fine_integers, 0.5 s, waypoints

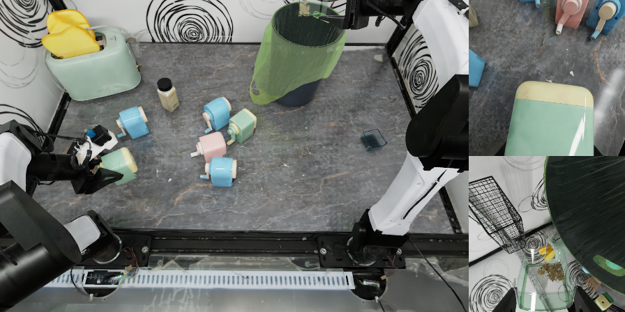R 483 -207 327, 55 74 -39, -51 -8 -86, 54. L 174 297 104, 36 -57 -74, -83 -56 2, 56. Camera -129 -1 703, 49 0 -87, 1 -100 0
48315,-20656,32722,-17314,9531,-1772,5402,17391,29669,10354,23321,-12322,8876,5594

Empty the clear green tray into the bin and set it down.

48427,-21049,33511,-13862,13995,1811,5040,16319,29448,6876,23559,-12275,8820,4043
